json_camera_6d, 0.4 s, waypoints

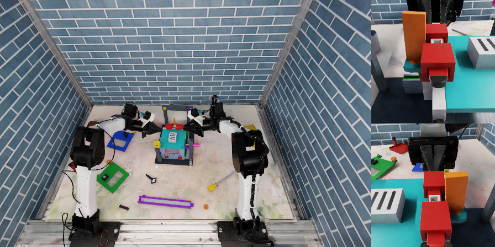R 1 21 913, -96 12 27, 8 -77 63, 14. L -132 34 947, 98 18 10, -8 78 -63, 0. Camera 875, -2 -63 -78
{"right": {"position": [0.001, 0.021, 0.913], "rotation": [-0.282, -0.627, -0.726, 0.077, -0.769, 0.634], "gripper": 0.014}, "left": {"position": [-0.132, 0.034, 0.947], "rotation": [0.193, -0.605, -0.773, -0.075, 0.776, -0.626], "gripper": 0.000}}

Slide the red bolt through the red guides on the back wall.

{"right": {"position": [-0.002, 0.020, 0.913], "rotation": [-0.273, -0.616, -0.739, 0.073, -0.779, 0.622], "gripper": 0.010}, "left": {"position": [-0.132, 0.034, 0.947], "rotation": [0.189, -0.604, -0.775, -0.076, 0.778, -0.624], "gripper": 0.000}}
